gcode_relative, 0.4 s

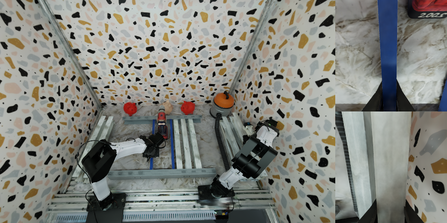R 225 -557 119, 25 -10 -96, -8 -99 8, 34. L 250 54 29, 25 -1 -97, -6 -100 0, 16. Camera -144 -22 891, 67 -5 -74, -9 -100 -1

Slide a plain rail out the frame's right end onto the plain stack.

T1 G91 G1 X0.0 Y-0.4 Z0.1 A-0.2 B-0.3 C0.1 S0.0
T2 G91 G1 X0.6 Y0.0 Z0.2 A0.0 B0.0 C0.0 S0.0
